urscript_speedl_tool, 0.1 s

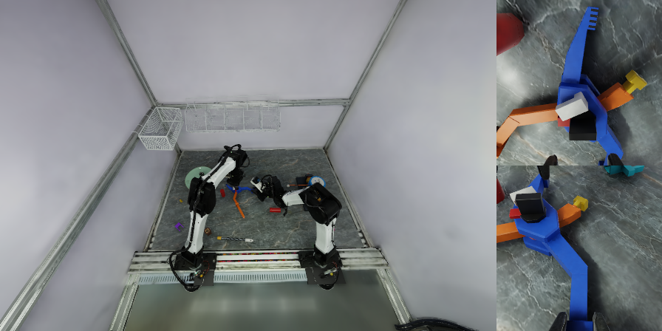R 22 853 482, -75 50 44, 51 1 86, 18. L -81 804 492, 0 100 -1, 39 1 92, 30. Camera 889, -1 78 62, 100 1 0

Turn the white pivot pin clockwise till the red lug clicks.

speedl(in_tool([0.000, 0.000, 0.000, 0.00, 0.00, 0.00]), a=5) # right
rq_move(255) # right
speedl(in_tool([0.000, 0.000, 0.000, 0.00, 0.00, 0.00]), a=5) # left
rq_move(175) # left
